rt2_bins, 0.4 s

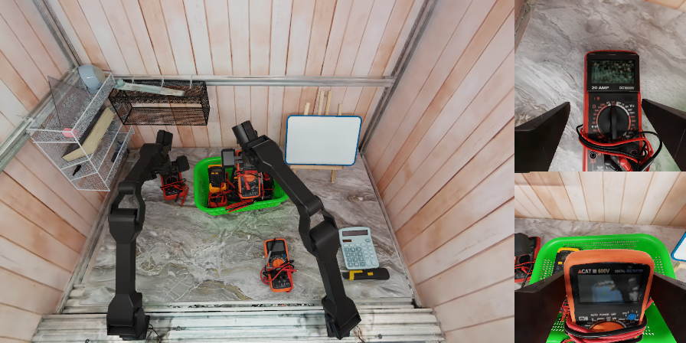R 487 -31 237, 64 18 -74, 16 -98 -10, 76. L 557 316 66, 35 21 -91, 38 -92 -7, 86. Camera -116 -59 907, 63 -1 -78, -1 -100 0

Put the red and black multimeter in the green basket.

0 134 130 112 128 131 127 148 130 124 115 126 126 127 1
